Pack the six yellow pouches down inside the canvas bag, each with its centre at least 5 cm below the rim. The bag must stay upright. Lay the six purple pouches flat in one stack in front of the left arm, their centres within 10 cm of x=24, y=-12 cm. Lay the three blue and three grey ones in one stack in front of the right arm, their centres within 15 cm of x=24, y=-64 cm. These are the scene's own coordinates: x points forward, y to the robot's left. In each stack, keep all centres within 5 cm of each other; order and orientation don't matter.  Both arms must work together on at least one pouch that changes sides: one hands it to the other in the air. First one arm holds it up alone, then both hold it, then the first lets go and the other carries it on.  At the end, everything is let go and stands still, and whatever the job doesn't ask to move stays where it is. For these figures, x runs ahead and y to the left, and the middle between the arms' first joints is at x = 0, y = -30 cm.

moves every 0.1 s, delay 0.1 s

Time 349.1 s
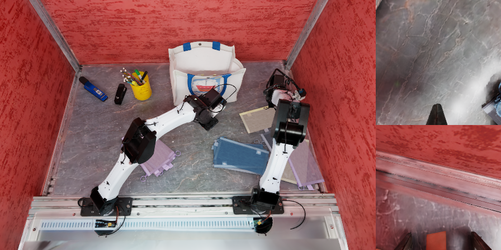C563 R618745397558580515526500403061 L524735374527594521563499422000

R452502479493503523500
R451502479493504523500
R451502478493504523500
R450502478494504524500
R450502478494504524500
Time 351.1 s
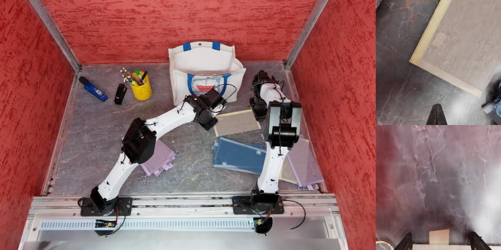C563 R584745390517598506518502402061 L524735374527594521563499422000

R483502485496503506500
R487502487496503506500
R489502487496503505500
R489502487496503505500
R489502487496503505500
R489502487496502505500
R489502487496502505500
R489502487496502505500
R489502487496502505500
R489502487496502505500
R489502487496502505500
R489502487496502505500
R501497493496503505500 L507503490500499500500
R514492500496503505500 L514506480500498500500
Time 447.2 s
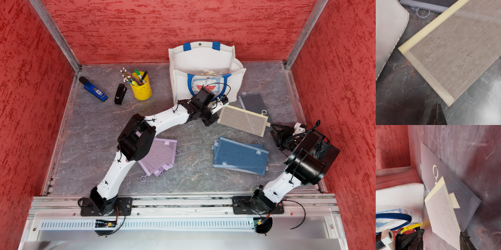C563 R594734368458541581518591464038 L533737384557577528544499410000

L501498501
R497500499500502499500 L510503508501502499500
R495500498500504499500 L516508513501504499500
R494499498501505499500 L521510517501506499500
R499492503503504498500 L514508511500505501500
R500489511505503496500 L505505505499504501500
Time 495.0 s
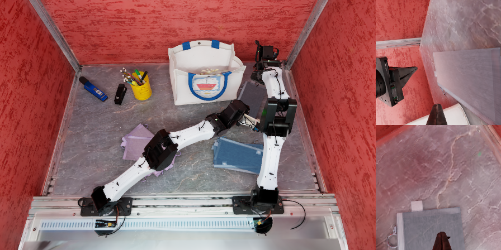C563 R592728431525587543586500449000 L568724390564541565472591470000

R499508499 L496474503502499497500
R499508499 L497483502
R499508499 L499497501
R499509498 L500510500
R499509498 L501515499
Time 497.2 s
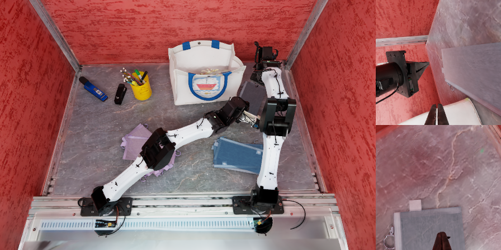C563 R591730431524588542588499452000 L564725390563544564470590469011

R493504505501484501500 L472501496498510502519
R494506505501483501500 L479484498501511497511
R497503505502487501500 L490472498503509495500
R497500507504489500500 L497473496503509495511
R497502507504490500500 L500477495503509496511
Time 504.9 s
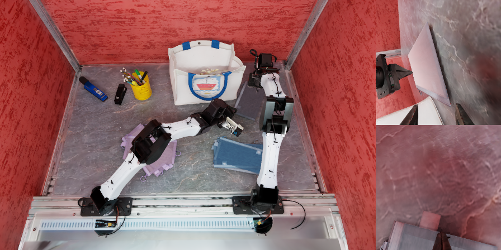C563 R588744437509587548598500481000 L554737390572551548459586471039

R501498501
R501500501
R501502500
R501505499
R501508497
R500511494
R500510491
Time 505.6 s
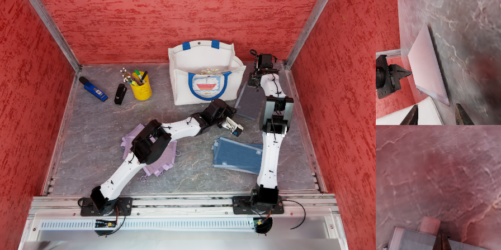C563 R589744440510585552598500481000 L554737390571551548459586471039

R499510489496500501500
R499509487495499501500
R498508487494499501500
R498507486494499501500
R497507486494499501500
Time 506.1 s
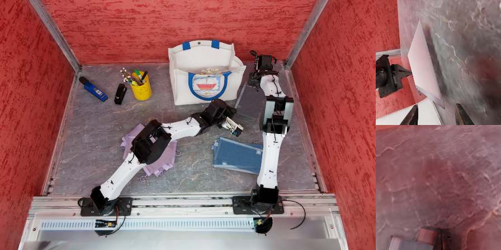C563 R589745441510584554598500481000 L554737390571551548459586471039

R498507486494499501500
R498506486494499501500
R498506486493500501500
R498507486493500501500
R498506486493500501500
R498506486493499501500
R498506487493499501500
R498506487493500501500
R498506487493500501500 L502508501500498500500
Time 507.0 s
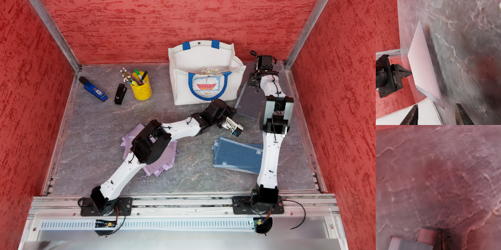C563 R589745440510584554598500481000 L554737390571551548459586471039

R498506487494500501500 L505517502500496500500
R498506488494500501500 L506516503499496500500
R499506488495500501500 L509516503499497500500
R499506488495500501500 L511509505
R499506488495500501500 L512504506
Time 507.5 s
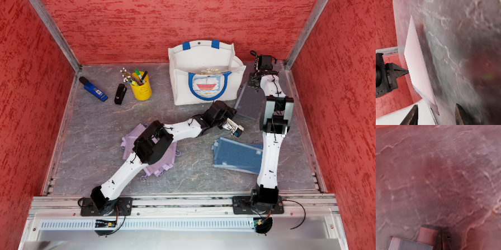C563 R589745440510584553598500481000 L556740391570550551460587471039

R499506489495500501500 L512505507
R499506491495500501500 L512507506497499501500
R499506492496500501500 L514509507496500502500
R499506493496500501500 L517511509496500502500
R499506493496499500500 L512507505496500502500
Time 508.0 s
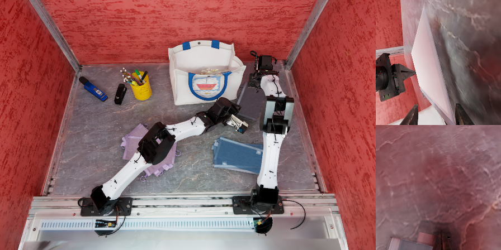C563 R589745439510585552598500481000 L562738396571547553462588472039

R499506493496499500500 L506505500496500503500
R499506493496500501500 L499510495495500504477
R499506493496500501500 L499511494496500502477
R499506493496500501500 L498513494497500502471
R499506493496500501500 L497514494497500501482
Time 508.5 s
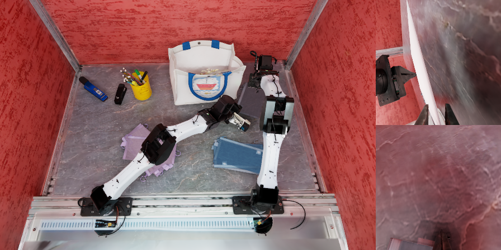C563 R589745439510585552598500481000 L563737397571547553462588473013

R499500493496500501500 L495515493496500503488
R495493493496499501500 L489534490492500510493
R496479495497499501500 L489528490493501511494
R496466497497499501500 L489517491494501509495
R497455501 L493497494496501507495
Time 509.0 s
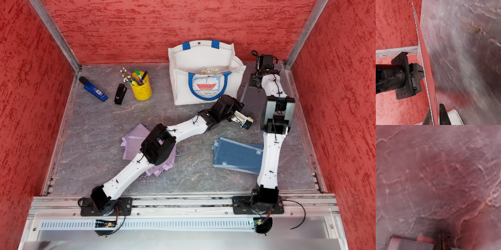C563 R590743436510587547598500480000 L565731397574539554470592476006

R499446509 L497479497498501504495
R500451519508498499500 L498475498498500503496
R501456524513498499500 L499472498498500503496
R502462525515498498500 L499472498498500502496
R502462530517498498500 L498471499499500501497
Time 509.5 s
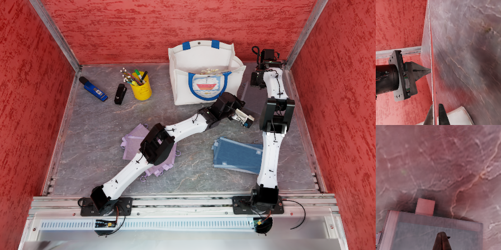C563 R589740430508594533598499480000 L565726397574540554468592475004

R503460534519498498500 L498472500
R503460534519498498500 L499470500501500499497
R503461533519499497500 L500468499
R503465531517499497500 L500466499502500497497
R503470526515499498500 L500464500502500497497
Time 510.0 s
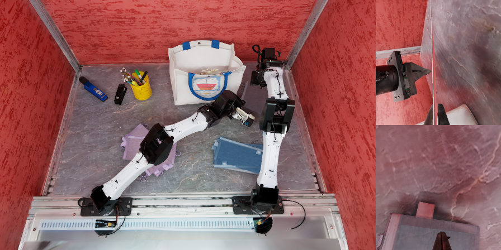C563 R589736433508592539598500481000 L565725397573542554467591474004

R502473522513499498500 L500463501502500496497
R502481516510500499500 L500464501502500496497
R501485510507500499500 L501464500502500496497
R501488506504500499500 L501464500502500496497
R500492503 L501464500502500496497
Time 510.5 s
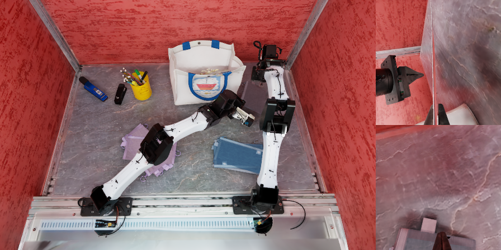C563 R590732438509588548598500481000 L565725397573542553467591474004

R500497500 L501465500502500496497
L501467500503500496497
L501474500502500497497
L501486500
hold
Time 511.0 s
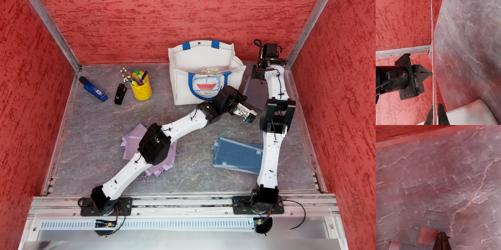C563 R590730439509587549598500481000 L565714397575538555470593477004

R500502498 L500508500
R500502498 L500508500
R499502498 L500508500
R499502499 L500508500
R499503499 L500508500
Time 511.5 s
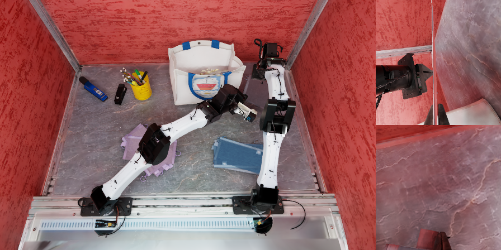C563 R590730438509587548598500481000 L565714397575538555470593477004

R499503499 L500507500
R499504500 L500508500
R499504500 L500507500
R500504500 L500507500
R500497486499500501514 L498506486500503501497
R501491473499501501508 L496504473500506501497
R501489475500501500505 L496500474500506500497
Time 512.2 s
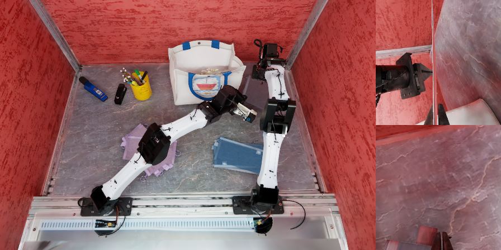C563 R589733433509590543598500481010 L563721395573543553466590474003

R505471479505501499519 L500476469503508496497
R508464481507501499522 L501466463504510494497
R509467470504501500512 L497467457504511494497
R508475478503501500500 L500468466505509494497
R508475478503501500523 L499469467505510494497
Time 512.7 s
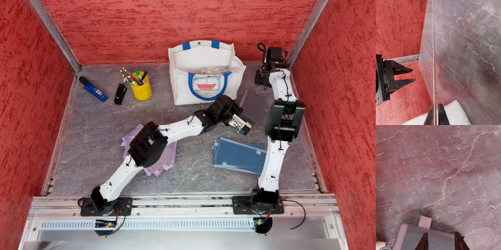C563 R590722422510589545598499480028 L560720381577545546463589475004

R507477476502500500523 L496472466505510494497
R507476468500500501512 L491477460504511496497
R507478475 L495476468504509495497
R510480474500500501506 L496474466504510494497
R512485471498500501506 L492475463504511494497
